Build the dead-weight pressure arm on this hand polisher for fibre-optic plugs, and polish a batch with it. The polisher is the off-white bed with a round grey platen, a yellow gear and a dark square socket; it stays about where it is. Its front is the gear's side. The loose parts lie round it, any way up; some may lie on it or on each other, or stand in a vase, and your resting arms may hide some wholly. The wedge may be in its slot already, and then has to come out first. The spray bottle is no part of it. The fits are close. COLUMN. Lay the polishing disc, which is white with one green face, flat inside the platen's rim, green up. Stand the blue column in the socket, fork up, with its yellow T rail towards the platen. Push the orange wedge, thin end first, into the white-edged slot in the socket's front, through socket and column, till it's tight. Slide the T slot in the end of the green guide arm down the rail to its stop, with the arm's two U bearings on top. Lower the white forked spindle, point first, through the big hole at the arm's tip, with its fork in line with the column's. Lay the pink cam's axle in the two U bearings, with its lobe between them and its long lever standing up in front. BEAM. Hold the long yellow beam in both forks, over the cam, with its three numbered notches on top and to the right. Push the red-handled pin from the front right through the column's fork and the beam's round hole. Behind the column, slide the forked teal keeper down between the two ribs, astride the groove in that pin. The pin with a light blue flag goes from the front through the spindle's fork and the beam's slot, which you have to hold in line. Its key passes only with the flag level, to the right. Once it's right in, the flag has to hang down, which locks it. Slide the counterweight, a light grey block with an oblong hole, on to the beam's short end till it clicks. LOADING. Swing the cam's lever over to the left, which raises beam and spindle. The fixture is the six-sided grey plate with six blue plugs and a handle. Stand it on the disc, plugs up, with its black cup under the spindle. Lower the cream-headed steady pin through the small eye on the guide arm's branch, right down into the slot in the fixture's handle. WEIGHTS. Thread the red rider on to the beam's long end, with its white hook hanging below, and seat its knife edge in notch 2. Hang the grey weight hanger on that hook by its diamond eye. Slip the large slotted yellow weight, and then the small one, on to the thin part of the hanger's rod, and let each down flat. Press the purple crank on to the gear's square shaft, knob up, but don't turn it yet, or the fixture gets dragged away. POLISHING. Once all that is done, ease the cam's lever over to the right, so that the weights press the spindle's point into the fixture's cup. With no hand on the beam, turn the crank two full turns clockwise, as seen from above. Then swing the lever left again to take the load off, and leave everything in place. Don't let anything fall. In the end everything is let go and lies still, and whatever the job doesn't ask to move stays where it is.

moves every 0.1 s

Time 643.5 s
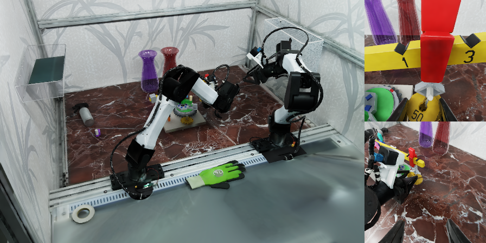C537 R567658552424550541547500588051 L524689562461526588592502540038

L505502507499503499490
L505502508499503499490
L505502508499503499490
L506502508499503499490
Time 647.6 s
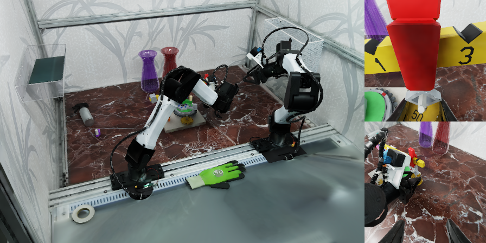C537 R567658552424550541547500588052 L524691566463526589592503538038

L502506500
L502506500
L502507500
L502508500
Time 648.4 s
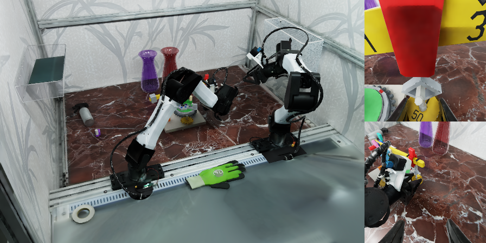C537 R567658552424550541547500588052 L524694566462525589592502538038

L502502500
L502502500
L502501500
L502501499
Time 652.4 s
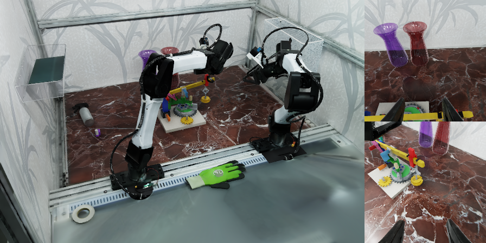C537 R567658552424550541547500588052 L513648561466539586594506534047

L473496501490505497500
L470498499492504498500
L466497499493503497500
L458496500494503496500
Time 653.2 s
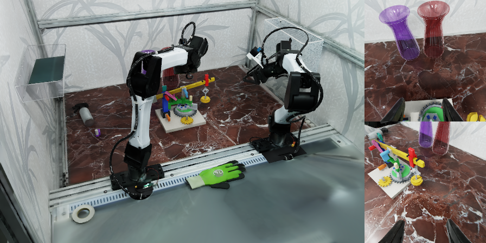C537 R567658552424550541547500588052 L493654564469553578595510531047

L468491499499501496500
L470491498501501495500
L470493497501502495500
L463497495500503496500
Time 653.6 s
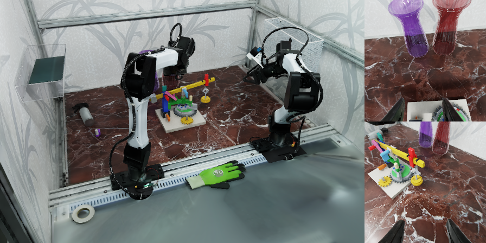C537 R567658552424550541547500588052 L480658563468559575594510532047

L470491497501502496500
L472491496502502496500
L473493495502503496500
L466498492501503496500
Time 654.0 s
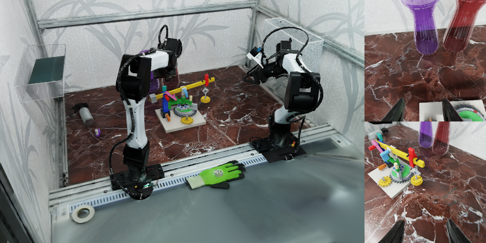C537 R567658552424550541547500588052 L468662562469562572594510532047

L472493495502502497500
L474492494503503497500
L474494493503504497500
L468499489502504497500
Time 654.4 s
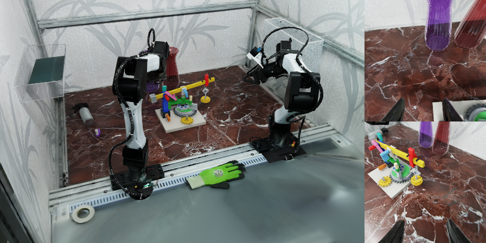C537 R567658552424550541547500588052 L457666560470565570594510531047

L474494493503502497500
L477493492504503497500
L477495491504504497500
L470499486503504497500
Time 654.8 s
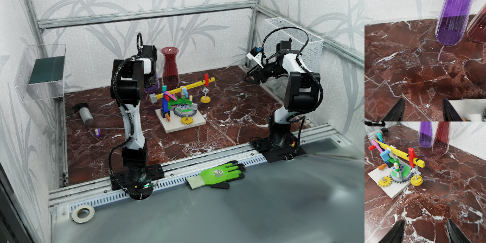C537 R567658552424550541547500588052 L449670557471567568595509531047

L475494491503503498500
L479494491504504498500
L479496489504505498500
L473501483503505498500
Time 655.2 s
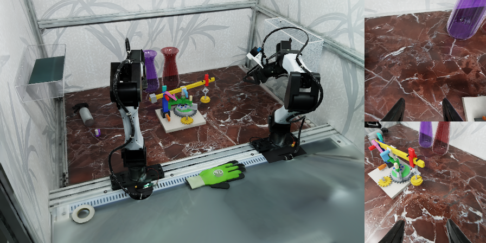C537 R567658552424550541547500588052 L438675551473570566595508530047

L478496488504504499500
L481495488505505499500
L481496486505506499500
L475500481504505498500
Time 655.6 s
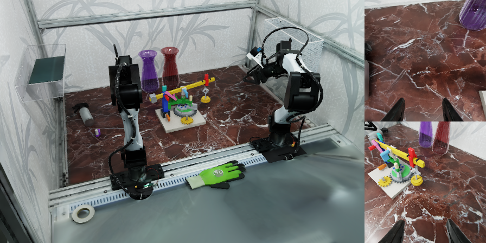C537 R567658552424550541547500588052 L428680545474572564595507530047

L481496487505504499500
L485496487505506499500
L485498484506507499500
L479501478506506499500
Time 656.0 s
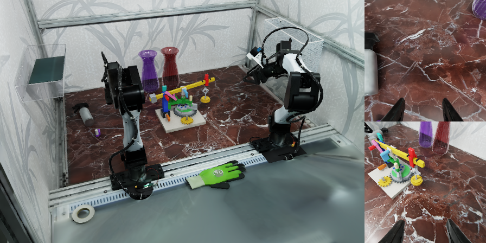C537 R567658552424550541547500588052 L420685538477574563596506529047

L483496484506505500500
L488496485506506500500
L487496483507507500500
L483501475507506499500
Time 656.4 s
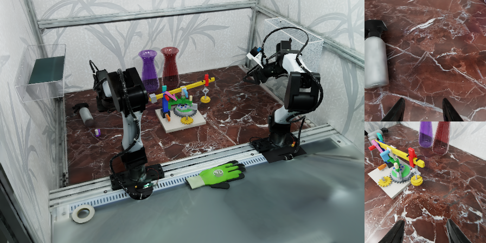C537 R567658552424550541547500588052 L414689530479574563596504528047

L488497482507505500500
L492497483508507501500
L492497481509507501500
L488500473510506501500
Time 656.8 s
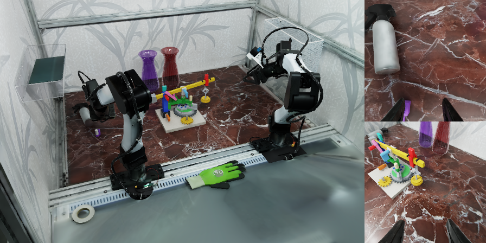C537 R567658552424550541547500588052 L408694521481574565596501528047

L492497481509506502500
L496496482510507503500
L497495483511508504500
L496497479512506503500
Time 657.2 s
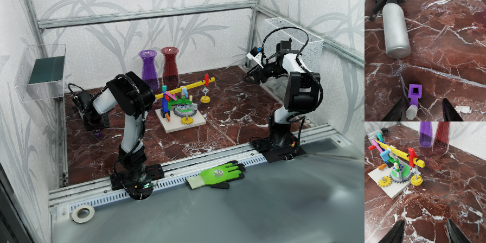C537 R567658552424550541547500588052 L405698511482571568596499527047

L497496482511506503500
L500492492510507504500
L501493499510507505500
L502495502509506505500
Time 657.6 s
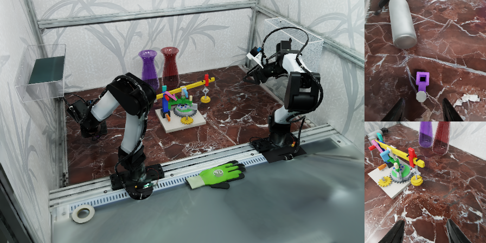C537 R567658552424550541547500588052 L404700506482567572597499525047

L501499501508504503500
L500499502507503502500
L499499502507503502500
L499498502507503503500
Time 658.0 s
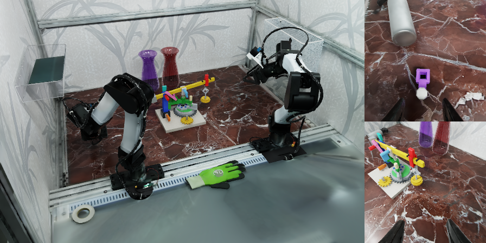C537 R567658552424550541547500588052 L404703505482565574597499524047

L499499501507503503500
L500498502507503502500
L500495503506503502500
L500492504505503502500
